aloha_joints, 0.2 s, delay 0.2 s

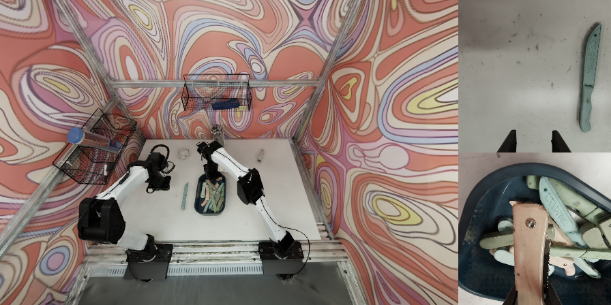R joints 41 142 139 -87 -10 103, 337 30 101, -12 13 -98, -89 -46 5, 22. L joints -5 88 64 -59 0 -5, 288 274 110, 13 0 -99, -1 -100 0, 29. Camera -120 -68 896, 64 0 -77, -1 -100 -1
[-0.094, 1.530, 1.120, -1.031, -0.006, -0.091, 0.31, 0.723, 2.482, 2.425, -1.526, -0.176, 1.801, 0.23]

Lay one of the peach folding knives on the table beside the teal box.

[-0.095, 1.534, 1.123, -1.034, -0.006, -0.093, 0.30, 0.724, 2.402, 2.386, -1.478, -0.166, 1.809, 0.00]
